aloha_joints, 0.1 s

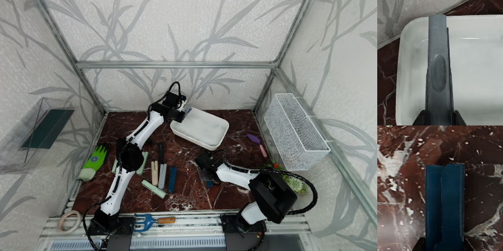R joints 39 86 39 -28 13 37, 236 -164 27, 33 -2 -94, 1 -100 2, 30. L joints -29 144 145 -51 3 1, 550 -11 170, 55 -35 -76, -52 -85 2, 25. Camera -108 -38 891, 63 -2 -78, -2 -100 1
[-0.510, 2.506, 2.537, -0.882, 0.046, 0.011, 0.27, 0.681, 1.505, 0.689, -0.493, 0.232, 0.638, 0.32]

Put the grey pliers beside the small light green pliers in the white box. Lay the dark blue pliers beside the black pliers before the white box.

[-0.525, 2.629, 2.542, -0.824, 0.002, -0.005, 0.00, 0.685, 1.491, 0.685, -0.477, 0.238, 0.641, 0.00]
